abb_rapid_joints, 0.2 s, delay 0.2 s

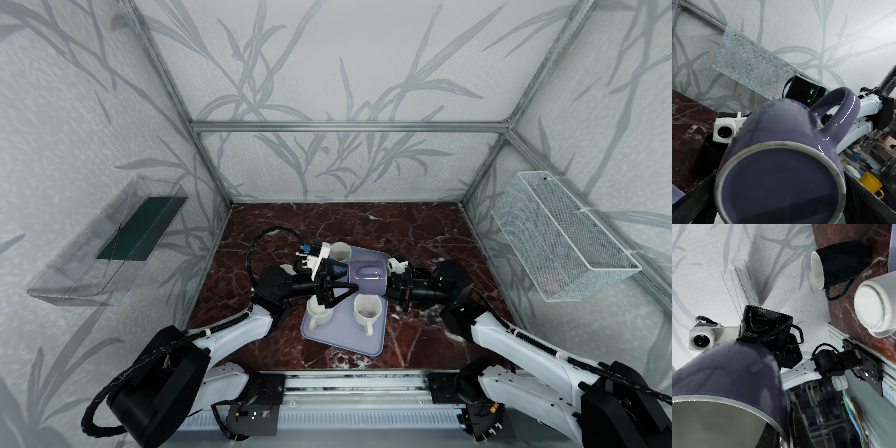R joints 29 63 25 31 -55 100, 202 -43 232, 12 99 -8, -29 -4 -96, 6. L joints -30 75 26 63 53 -42, 211 20 269, 8 -99 13, -86 0 51, 82. Camera -49 60 799, 64 0 -77, 0 -100 0
T_ROB_R: MoveAbsJ [28.8,63.1,25.0,30.7,-55.1,99.9], vmax, fine, tool0;
T_ROB_R: g_MoveTo 6.5;
T_ROB_L: MoveAbsJ [-30.2,74.7,25.6,63.1,53.4,-41.6], vmax, fine, tool0;
T_ROB_L: g_MoveTo 81.5;

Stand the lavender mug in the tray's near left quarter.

T_ROB_R: MoveAbsJ [28.7,63.7,25.6,32.0,-54.8,99.7], vmax, fine, tool0;
T_ROB_R: g_MoveTo 0.0;
T_ROB_L: MoveAbsJ [-30.1,74.7,25.5,63.4,53.0,-42.4], vmax, fine, tool0;
T_ROB_L: g_MoveTo 93.8;
